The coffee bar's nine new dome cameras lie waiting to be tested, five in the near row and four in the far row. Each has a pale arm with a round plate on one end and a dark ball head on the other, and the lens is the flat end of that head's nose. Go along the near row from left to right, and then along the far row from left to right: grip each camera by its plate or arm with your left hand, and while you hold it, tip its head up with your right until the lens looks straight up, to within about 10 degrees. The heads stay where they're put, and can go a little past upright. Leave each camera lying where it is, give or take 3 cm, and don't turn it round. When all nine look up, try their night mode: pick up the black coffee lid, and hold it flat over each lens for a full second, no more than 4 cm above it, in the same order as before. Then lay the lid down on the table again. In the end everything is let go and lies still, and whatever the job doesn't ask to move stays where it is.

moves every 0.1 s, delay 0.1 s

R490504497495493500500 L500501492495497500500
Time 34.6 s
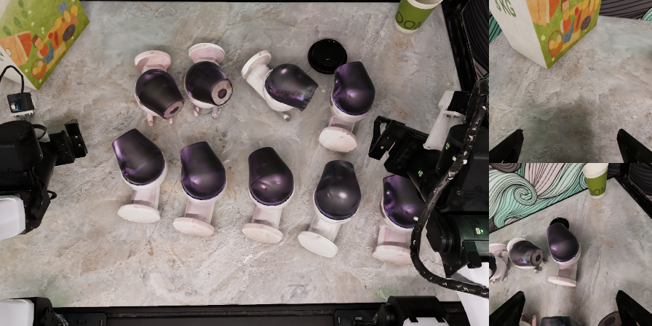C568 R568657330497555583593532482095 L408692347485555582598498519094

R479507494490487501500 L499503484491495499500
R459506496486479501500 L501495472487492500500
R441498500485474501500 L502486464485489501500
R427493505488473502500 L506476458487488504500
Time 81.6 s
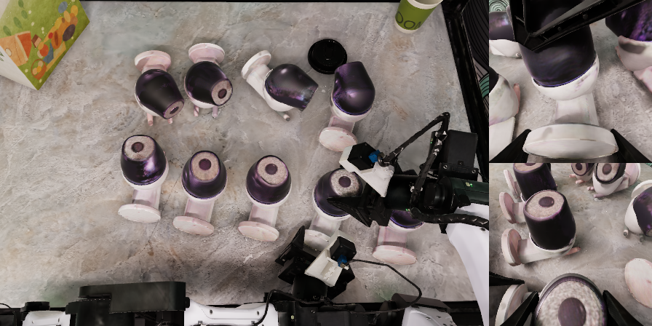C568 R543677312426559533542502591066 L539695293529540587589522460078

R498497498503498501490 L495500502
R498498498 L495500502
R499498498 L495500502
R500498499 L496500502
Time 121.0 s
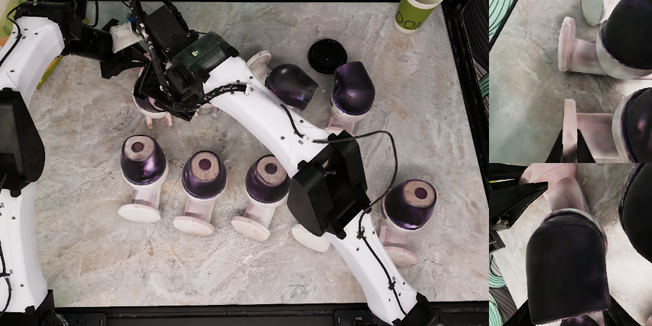C568 R462680355455587519585549479063 L455690385568570521521509403012

R500497505 L501502496
R502486507515491500515 L501502496
R504474509527482500515 L501502496
R510482501531472485508 L503500496
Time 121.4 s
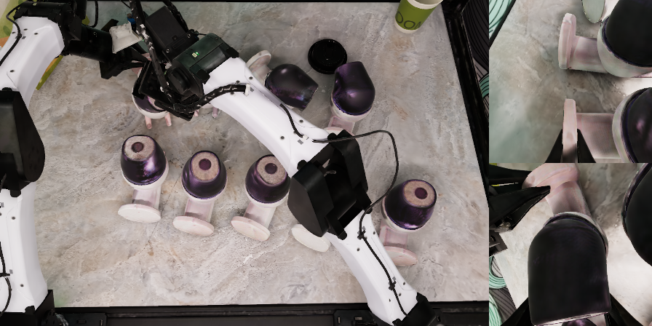C568 R462680358454585525584551483071 L454691384567571520521508402012

R513494475523464469500 L503497503
R504504461519458461500 L503497503
R498514450514455456500 L503497503
R496508451516455457500 L503497503
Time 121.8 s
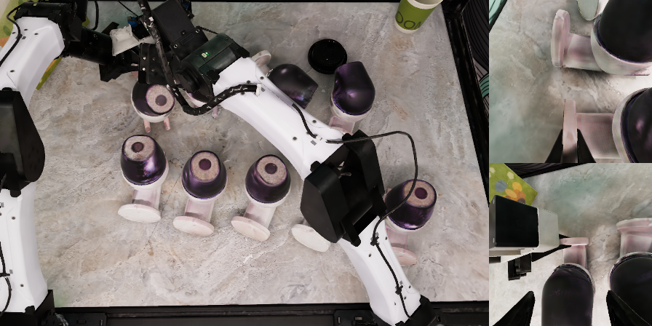C568 R464670367462577552592529524074 L454691383567571519520507402012

R497500458519457459500 L502497503
R496501462522457462500 L502497503
R492496465525457466500 L502498503
R489494466528456472500 L501498505503499499490
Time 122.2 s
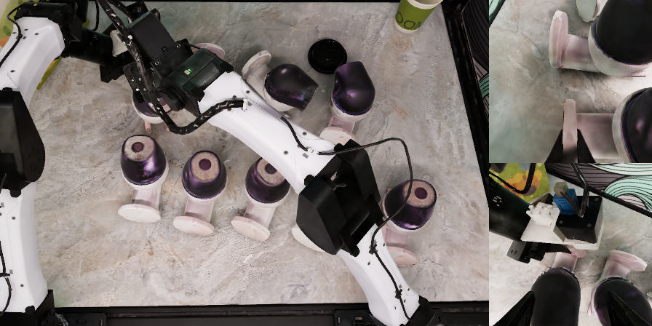C568 R463668366468571563585493552074 L455691382568571517520504402012

R485494468530454477500 L499498507504499500490
R483500464529451483500 L496498509505499500490
R479503462529449488500 L497498507504499501490
R477509457527444493500 L497498507504500501490
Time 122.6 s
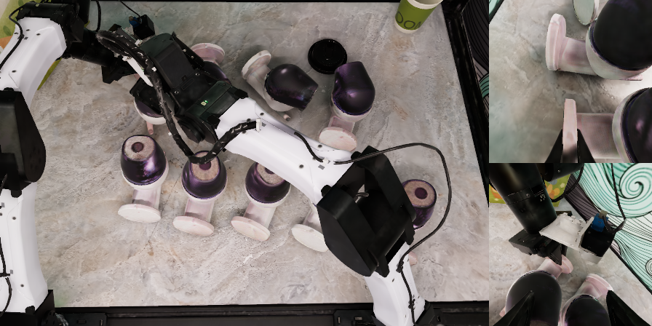C568 R463664364458553574561456566074 L456691382569570516520503402012

R478512457526441497500 L497498507504500501490
R483528458519440498500 L497498507504500502490
R486545457513440498500 L497499505504500502490
R488554460503449496505 L497500501
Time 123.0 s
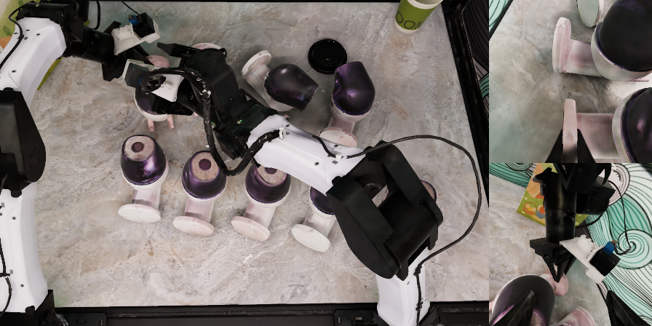C568 R463663364429529564534435568074 L456691383569570519521506402012

R486564459495457494505 L497501499
R484563455488469491500 L498499499
R482557453484477490500 L499498499
R481552452482481490500 L499498499
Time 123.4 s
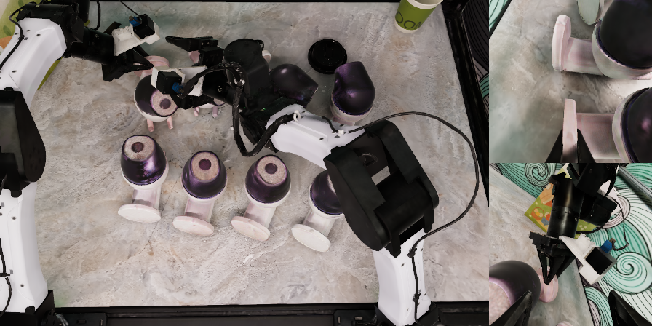C568 R467666368416519550521426564079 L456691383569570519520507402012

R481552453481482489500 L499498500
R483555454479484489470 L499498500
R485558454477485488470 L499498500
R486557453467492485485 L499498500
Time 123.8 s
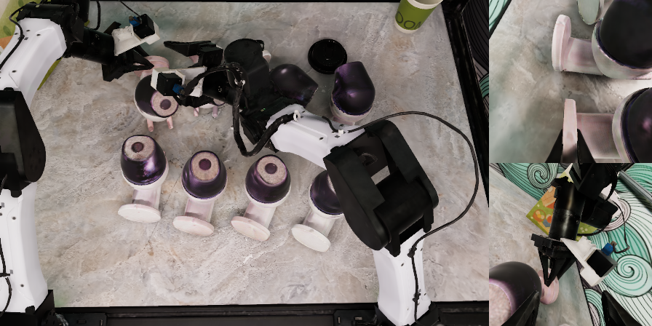C568 R467666367415519549520426564057 L456691383569570519520507402012

R486556452457499483500 L499498500
R486559453445508481500 L499498500
R488557454437515480500 L499498500
R490552454433517483500 L499498500
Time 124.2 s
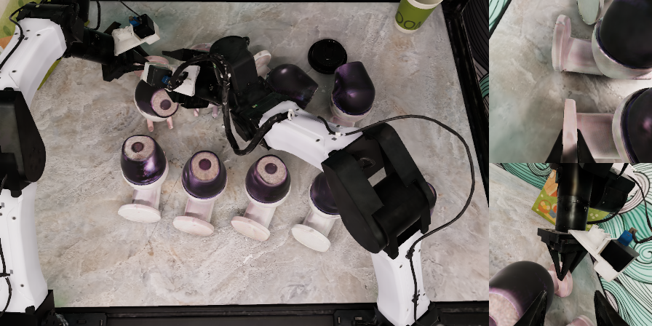C568 R464670367422534552525441577049 L456691383569570519520507402012

R495553454431518485500
R500559458430517488500
R502566459429516491500
R500561461441509493500
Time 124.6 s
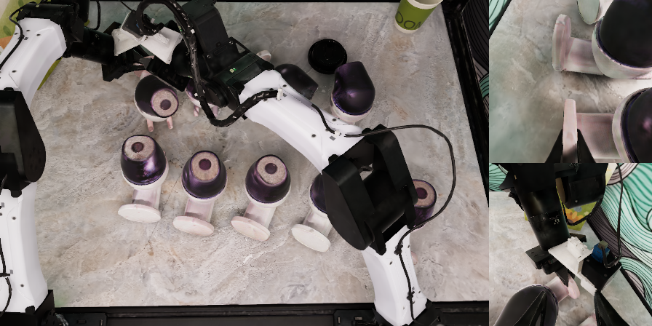C568 R460663372431551551545475586049 L456691383569570519520507402012

R498551463454503495500
R500548462465498494500
R501549462471496493500 L501499499
R502550462475494492500 L501498499
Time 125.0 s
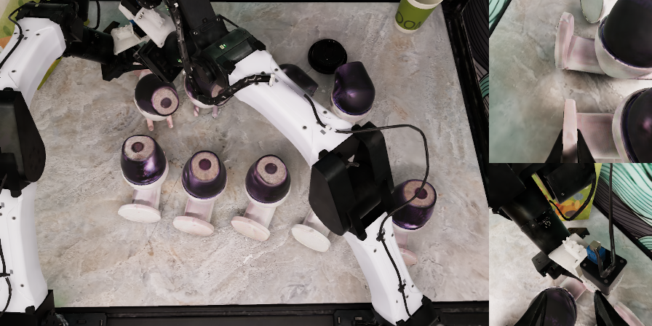C568 R458663373433560544554499584049 L455691384568571520522506403012

R502550462477493491500 L501499499
R501549462478493491500
R501548462479493491500
R501543464481493491500
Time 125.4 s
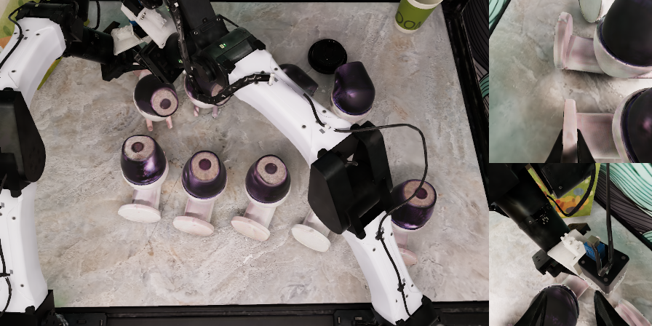C568 R458666372433562542554503584049 L455691384568571520521507402012

R502535465483493492500
R502526467485494493500
R503519473488495494500
R503514478490496495500
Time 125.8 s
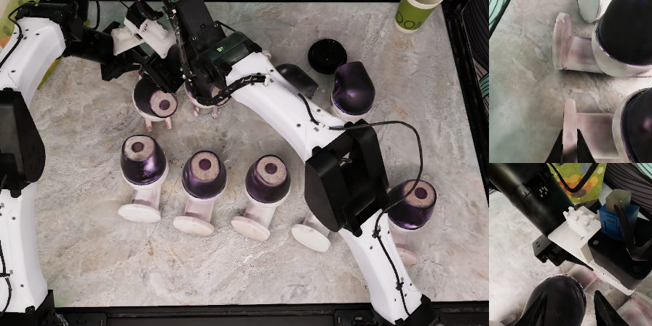C568 R459673369434567534552508585049 L455691383568571519520508402012

R503510483493497496500
R504507489495499497500
R504504495498500498500
R504501498
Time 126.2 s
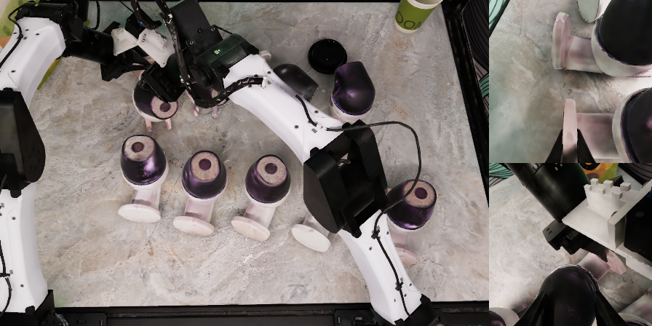C568 R458676364435571527550513586049 L455691383568571519520508402012

R504500499
R504499500
R504498501
R503498502
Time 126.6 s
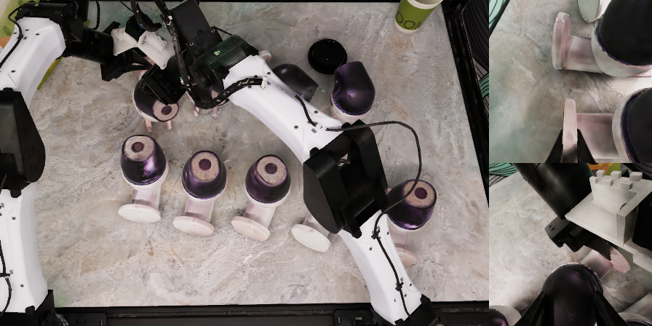C568 R458676364435571526549514586049 L455691383568571519520508402012

R503498501
R503498501
R502498501
R501497502
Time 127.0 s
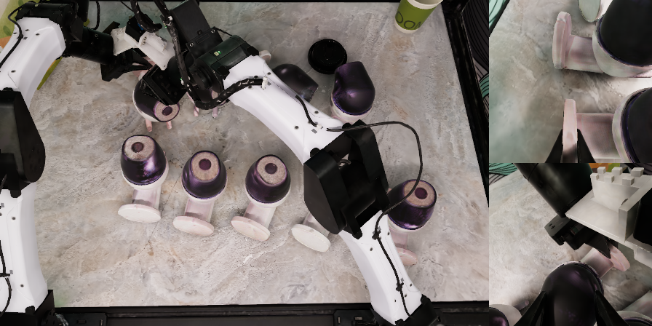C568 R459677363436572526550513586049 L455691383568571519521507402012

R501497502
R501497503
R502488501
R503478500501501501500
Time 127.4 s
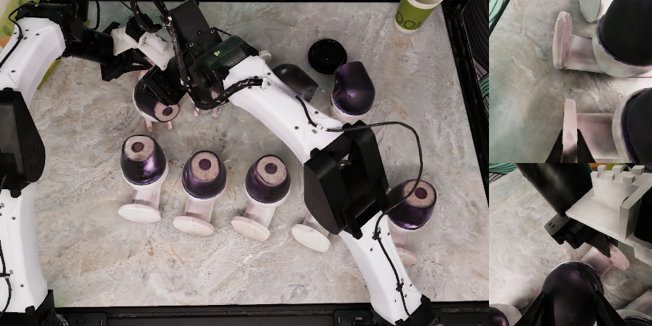C568 R459677363436572526550513586049 L455691383568571519521507402012

R506469496499506502500
R507460495497510504500
R503456495494517509508
R498458495492523513508
